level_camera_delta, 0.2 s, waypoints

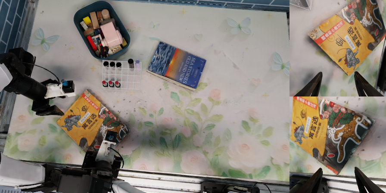R -142 694 -43, -17 91 38, 94 27 -21, 65. L -301 693 132, 38 90 -23, 12 -30 -95, 65. Camera 750, 0 97 23, 100 0 0

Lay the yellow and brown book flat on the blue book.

R506502500500497500501 L503504498501497500501
